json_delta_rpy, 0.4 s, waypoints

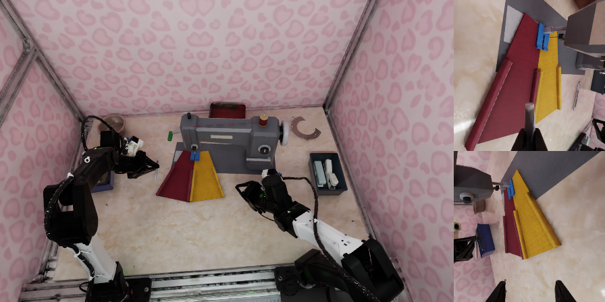R 276 -117 119, 61 57 -55, -27 -50 -82, 43. L 401 196 113, 24 -70 -67, 6 -68 73, 7. Camera -137 -36 998, 55 -4 -83, -7 -100 0

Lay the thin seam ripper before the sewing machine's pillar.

{"right": {"position": {"x": -14.8, "y": 61.0, "z": 32.7}, "rotation": {"roll": 26.5, "pitch": 1.8, "yaw": -0.4}, "grip": 0.48}, "left": {"position": {"x": -59.6, "y": -119.0, "z": 20.8}, "rotation": {"roll": -27.8, "pitch": 7.3, "yaw": 10.1}, "grip": 0.00}}
